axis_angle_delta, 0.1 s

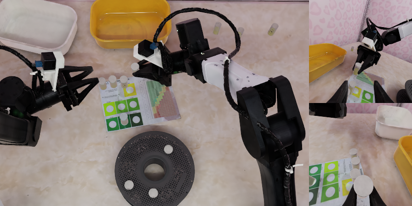R 452 20 73, 4 90 -44, 100 -3 3, 19. L 400 137 140, 45 -89 1, -86 -43 27, 42. Camera 20 -6 877, 38 -2 -92, -1 -100 2

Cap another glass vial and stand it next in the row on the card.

right position: 0.0 0.3 -2.7; rotation: 0.29 0.40 0.87 2.4; gripper: 0.0
left position: 0.1 0.2 0.9; rotation: 0.03 -0.98 0.19 2.6; gripper: 4.2
